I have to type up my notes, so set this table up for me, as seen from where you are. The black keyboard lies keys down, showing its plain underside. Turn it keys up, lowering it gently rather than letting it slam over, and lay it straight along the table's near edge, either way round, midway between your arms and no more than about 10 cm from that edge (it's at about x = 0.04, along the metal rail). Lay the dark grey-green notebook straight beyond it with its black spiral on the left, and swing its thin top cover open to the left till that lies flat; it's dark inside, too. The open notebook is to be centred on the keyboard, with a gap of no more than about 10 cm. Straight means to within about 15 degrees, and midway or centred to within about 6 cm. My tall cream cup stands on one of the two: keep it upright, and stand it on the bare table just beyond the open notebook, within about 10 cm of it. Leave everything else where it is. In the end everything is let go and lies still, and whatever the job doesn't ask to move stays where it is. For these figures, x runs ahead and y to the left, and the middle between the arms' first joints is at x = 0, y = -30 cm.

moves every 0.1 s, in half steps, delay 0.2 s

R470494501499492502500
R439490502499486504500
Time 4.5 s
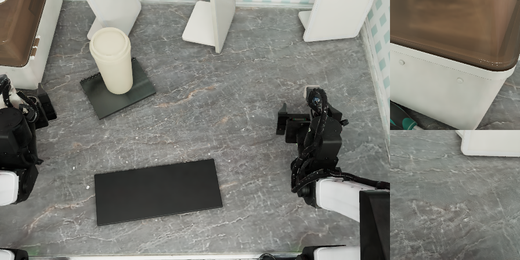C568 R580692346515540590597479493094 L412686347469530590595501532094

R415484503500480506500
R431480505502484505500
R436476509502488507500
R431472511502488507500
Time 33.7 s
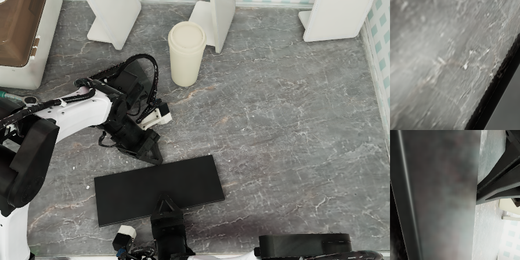C568 R496702289488548587489412546044 L492708314560572466561431462000

R491502494498498506500 L499498491
R492506493495498502500 L500498494
R495508491495498502500 L500498496
R497508492494498500500 L501498496
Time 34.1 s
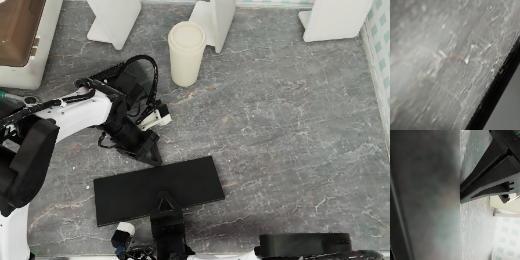C568 R496700290488544589491410543044 L491708313559572465562431463000

R497510492494498500500
R497510492494498500500
R498510493
R500508494
R501508496
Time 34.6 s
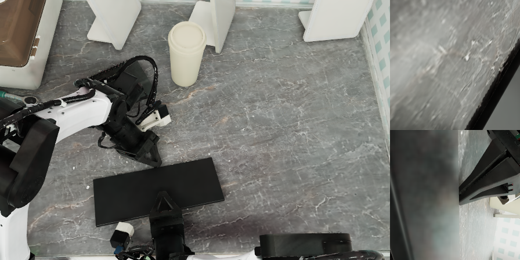C568 R495700290487544589492410543044 L491708312559572464562431464000

R501506498 L503498503
R503504499 L503498503
L504498506
L504498506
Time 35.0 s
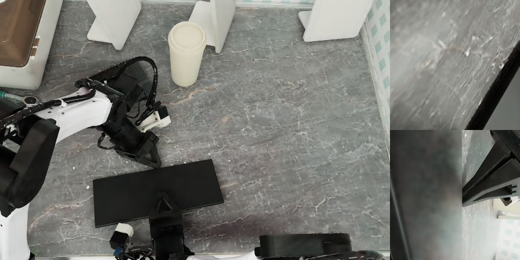C568 R495700289487545588492411545044 L491708312559572463562430464000

L504498506
L504498506
R502488507 L504498506
R500476511 L504498506
R498464523488490502500 L504498506
R495456535478480506500 L504498506
R491458544467472513500 L504498506
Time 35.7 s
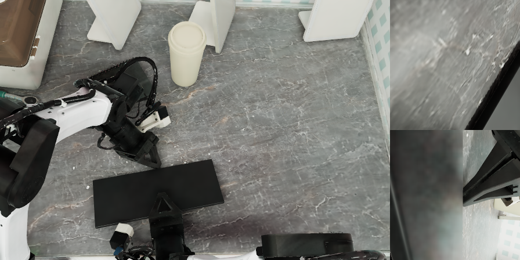C568 R495700289487547587491412546044 L491708312559572463562430465000

R488470547464464514500 L504498506
R486498525474468505486 L504498506
R487518499486474499486 L504498506
R488532482493482495478 L504498506
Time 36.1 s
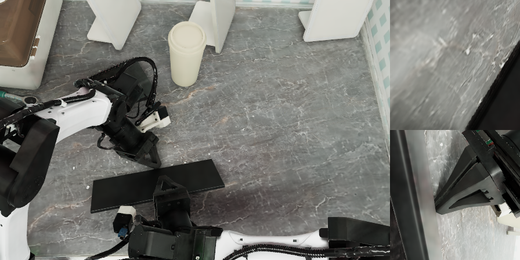C568 R495692297475558577495420559041 L491708312559572463562430465000

R491534479496486499485 L504498506
R491526486498490499476 L504498506
R491520490499494502483 L504500506
R486502503503498508490 L503500503
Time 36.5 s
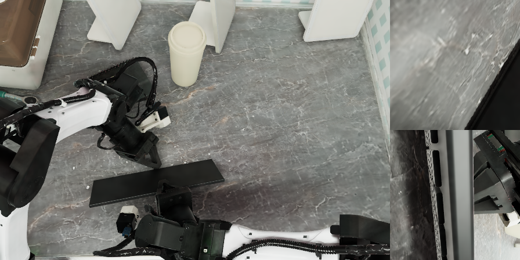C568 R495695295471563572489423563014 L491708312559571463562430465000

R486494509505500509490
R486494509505500509490
R486494509505500509490
R486494509505500509490
R486494507505500509490
R486494507505500509490
R486494507505500509490
R486494507503500508490
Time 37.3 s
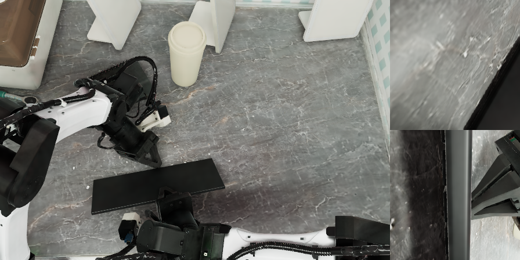C568 R495697294471565570486424564011 L491708312560571463562430465000

R486494507503500508490
R486494507503500508490
R487494506502500507490
R487494506502500507490
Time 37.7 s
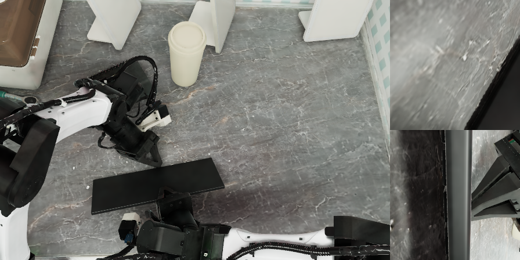C568 R495697294471564571486424563011 L492708312560571464562430464000

R487492506502500507490
R487492506502500507490
R487494506502500507490
R487492506502500507490 L468476526500498504514
R487494506502500507490 L436452552502498507506
R489458500493500506490 L415448589507482531509
R496424488484500502490 L404456617515466555500
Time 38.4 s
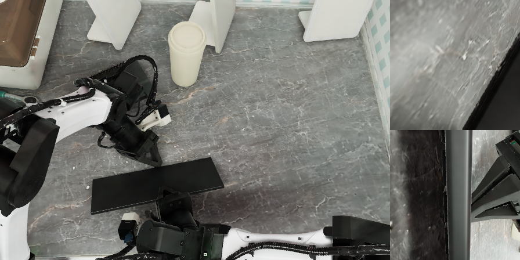C568 R495697295470563571487423563011 L491707313559571463561430463005

R496400477470500501490 L404472619519450572516
R497384471459504501490 L403480616520440579511
R506402464451506498490 L401488616524430576516
R523432453444506491490 L398486623531422575510
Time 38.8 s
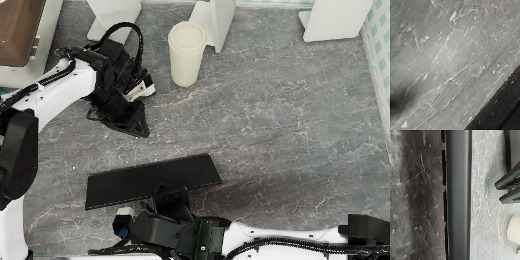C568 R493691295471567569486426566011 L482700328551582475575443467016

R537462444438504484490 L398484628538416567515
R542476441435504481490 L397480631544412563510
R538482442434504482490 L397476636552408555515
R532490440435504485490 L400470643558406549510
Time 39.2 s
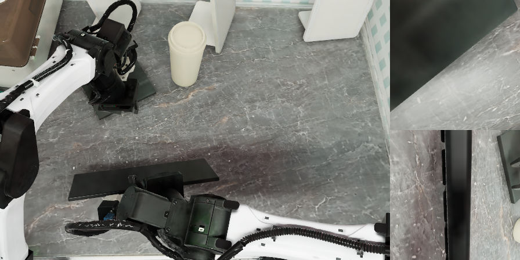C568 R490676293471580552491443582011 L471698344521598499597479492038

R531496437432502486490 L400464643565406543515
R531496433432502488490 L402458644571406539510
R528492434431502490490 L420462610555430528505
R527490431431502490490 L441464580542452519500
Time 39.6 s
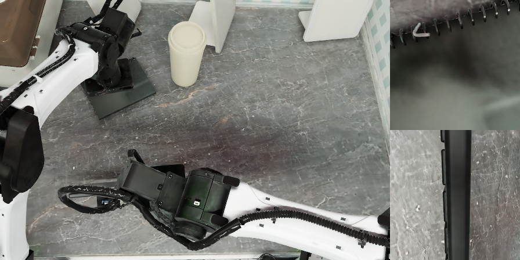C568 R492674291476592531492466594011 L462697360494597523596499527057

R528490429430502492490 L456466551528470511500
R529492426428502491490 L465468540523478507500
R531500422426502492490 L468470537519484505500
R530506419425500494490 L472474534517486505500
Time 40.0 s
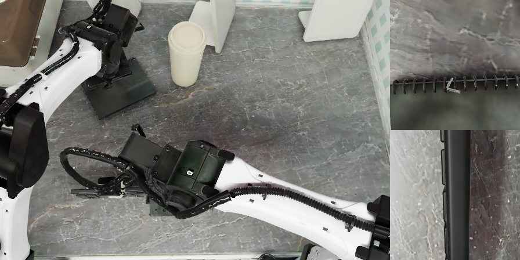C568 R493675289478597508495490599011 L457696367481593533589502545059

R527516414422500495490 L476476529516490504500
R526522411422498495490 L479482520511492504500
R524532423424496496490 L487490510506496502500
R524540434424496496490 L494492504
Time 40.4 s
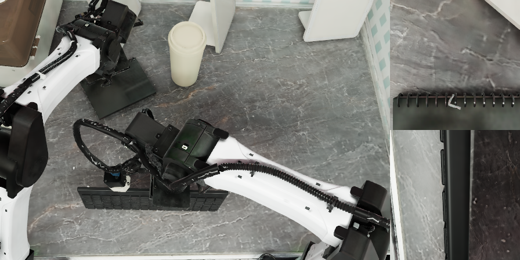C568 R494679287479597486500515599011 L455694371478590538587501549059

R522522438437496497490 L502494501
R519496435451496498490 L503496499
R516472427461494502490
R514466426463494501490
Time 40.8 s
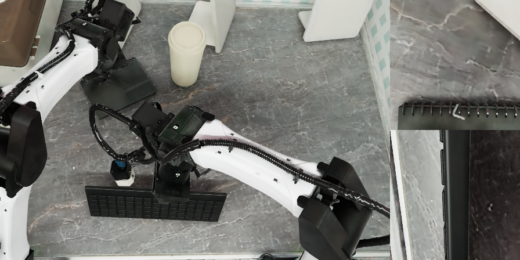C568 R495689288480593468502533594011 L453693372476589539586501551059

R514468426463494501490
R516468427465496501490
R517468429466496499490
R519472436469498496490
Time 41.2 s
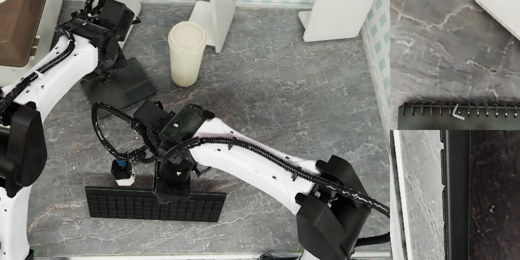C568 R495689287479591465500535594011 L453693372476589539586501551059

R521474448474500496490
R517476462480502496490
R515480472486502497490
R514488482491502496490
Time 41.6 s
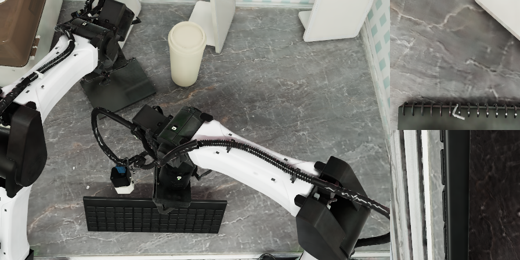C568 R495687282479588457498543590011 L453693372476589539586501551059

R510496491493502495490
R506502496
R502504501
R499506502
